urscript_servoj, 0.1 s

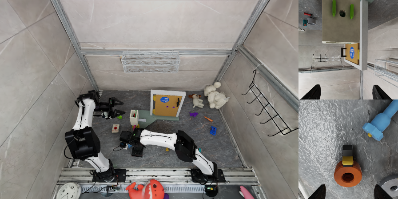R joints 72 133 112 -67 1 -12, 142 131 49, 2 2 -100, 99 -10 2, 66. L joints 14 96 88 -79 64 -92, 337 233 271, 24 -87 -42, 97 26 1, 69. Camera -120 63 901, 64 0 -77, 0 -100 0
servoj([1.2651, 2.3297, 1.9627, -1.1772, 0.0108, -0.2097]) # right
rq_move(72) # right
servoj([0.2453, 1.6842, 1.5371, -1.3848, 1.1238, -1.6045]) # left
rq_move(64) # left

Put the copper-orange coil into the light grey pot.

servoj([1.2668, 2.3341, 1.9711, -1.1830, 0.0063, -0.2136]) # right
rq_move(76) # right
rq_move(67) # left
